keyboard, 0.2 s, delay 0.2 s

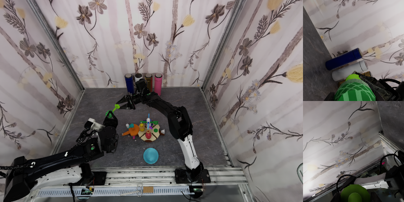R -199 633 493, -93 19 -31, 30 87 -38, 33. L -234 607 400, -22 6 97, 43 -89 15, 43. Camera 877, 0 77 64, 100 0 0

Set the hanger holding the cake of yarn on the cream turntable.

R> x33 L> d1 f2 w4 x2
